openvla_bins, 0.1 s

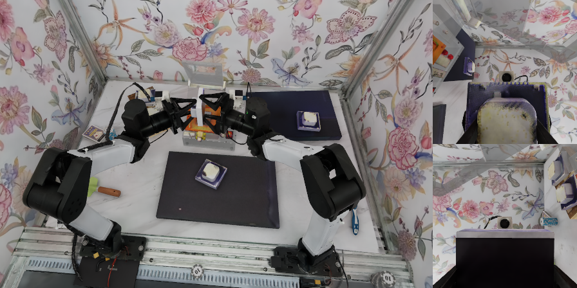R -38 -116 813, -88 -39 28, 1 57 82, 87. L -74 -115 813, 86 -42 29, 0 -57 -82, 51. Camera 865, 1 -55 -83

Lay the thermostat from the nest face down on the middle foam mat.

128 128 128 128 128 128 255 128 128 129 128 128 128 95
